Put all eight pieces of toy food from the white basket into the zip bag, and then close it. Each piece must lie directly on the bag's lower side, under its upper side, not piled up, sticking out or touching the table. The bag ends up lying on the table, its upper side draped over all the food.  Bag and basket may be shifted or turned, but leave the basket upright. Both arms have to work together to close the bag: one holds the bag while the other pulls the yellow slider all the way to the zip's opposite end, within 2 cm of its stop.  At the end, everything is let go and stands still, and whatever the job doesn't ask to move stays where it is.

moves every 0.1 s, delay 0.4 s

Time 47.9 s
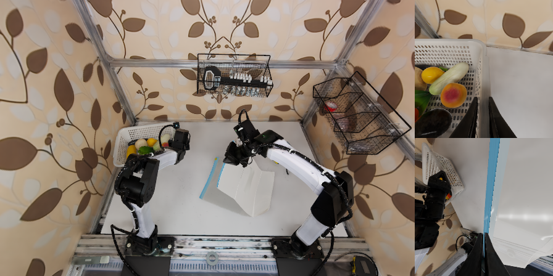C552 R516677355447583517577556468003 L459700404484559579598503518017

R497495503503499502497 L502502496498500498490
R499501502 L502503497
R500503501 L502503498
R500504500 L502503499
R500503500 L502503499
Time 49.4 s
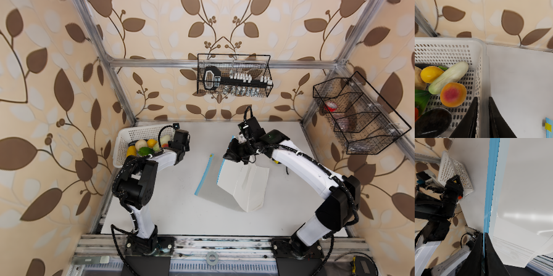C552 R516670357441577522572563473003 L459700401486561578599502516017

hold
hold
R508491497500500503498 L500501485500504500490
R516483494501500505498 L500501470500508500490
R515482493501500505498 L500502471499508500490
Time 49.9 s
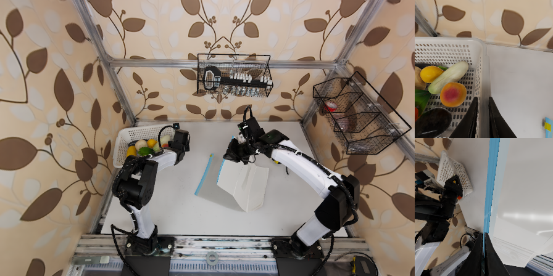C552 R516671357441578522573563473003 L459700401486561578599502517017

R520476487502500507498 L499503473500508500490
R522473483503498509498 L499503477500508501490
R527473481503498510498 L500505478501508501490
R529472481503498510498 L500506482500506502490
R527473479503497510498 L499507491500504502490
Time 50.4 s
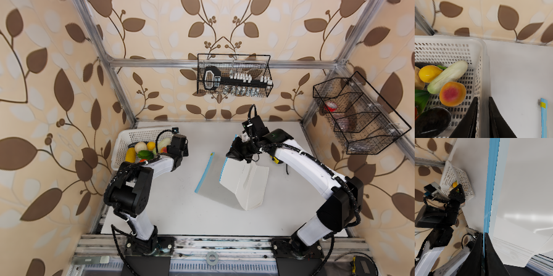C552 R520668358439576524570565472003 L460700393492562578599500510017

R527475478503496510498 L498508495500502502490
R528478477502496510498 L498508497500502502535
R528480477502496510498 L498508497500502502535
R528482476502496510498 L498497498500502503527
R527484475502495510498 L495475508505500505500
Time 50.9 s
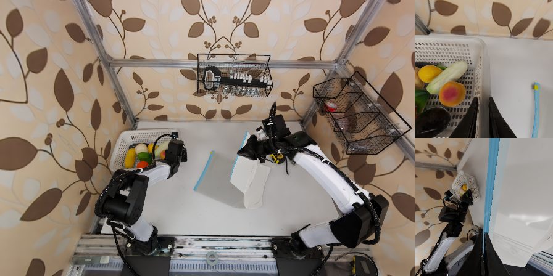C552 R532658354433568529563573474003 L460700387497562579600500504017

R527485474502494510498 L488470511499498506500
R527486474503494510498 L482467515493496507500
R526489473503494511498 L475463520490494507509
R524490472502493511498 L469468520487492508509
R520491473502493511498 L466483514481492508509
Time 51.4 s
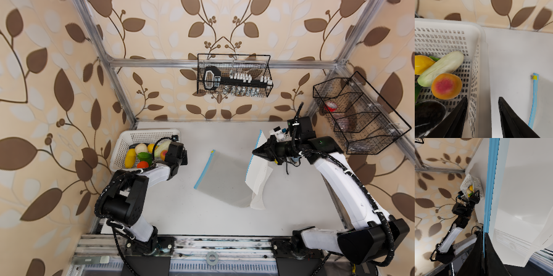C552 R546652350427560533555580476003 L461705383501569572600496503051

R517491474503493511498 L466493509478493509505
R513491475503493511498 L467496506477494508506
R510492476503493511498 L469495506478494507500
R507492478502493510498 L471497505478495507505
R505493480502494510498 L473501504477495506500
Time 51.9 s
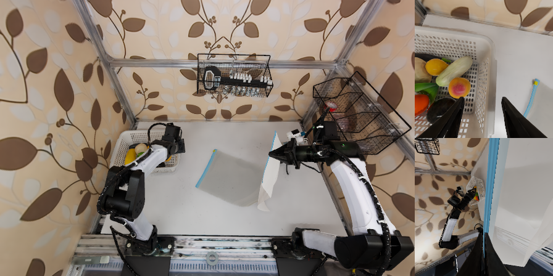C552 R559649345422552535548585479003 L455695390495583556599496514063

R500493485501495509498 L475506500477496506500
R496492488501496507498 L477508499479497506500
R493492490500496507498 L480506497483499506500
R494492492500497506498 L483505497487501506500
R494493493499498506498 L484503499490502506500
